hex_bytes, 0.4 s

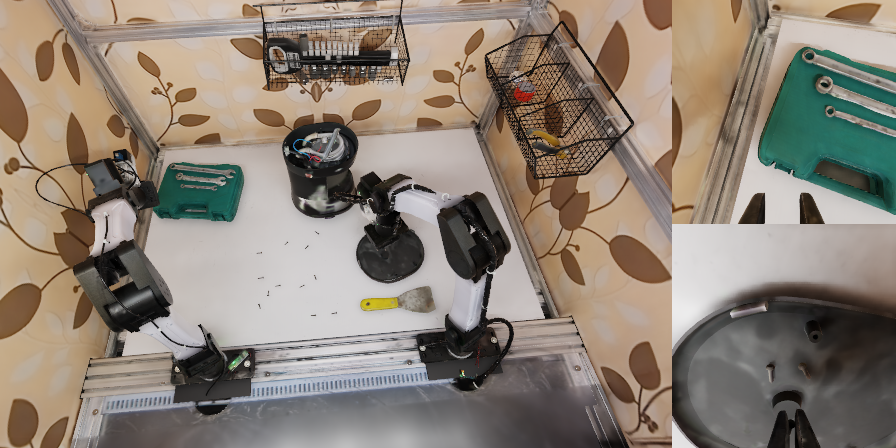R 116 915 482, 2 100 -4, 88 0 48, 4. L -523 782 573, -19 71 67, 97 1 26, 19. Camera 956, -2 86 52, 100 2 0

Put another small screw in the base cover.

80081A8B78017FA7F5FFF800800800800800800CC8
